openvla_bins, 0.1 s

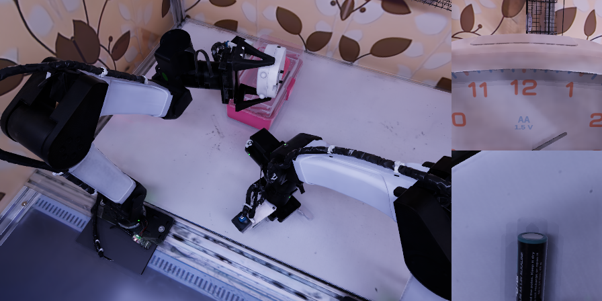R 97 152 702, -14 62 77, -63 -66 41, 22. L 81 -142 585, 98 12 -15, -6 -54 -84, 92. Camera 701, -1 -51 -86

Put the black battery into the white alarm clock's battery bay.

128 127 126 128 128 129 0 128 128 128 128 128 128 141
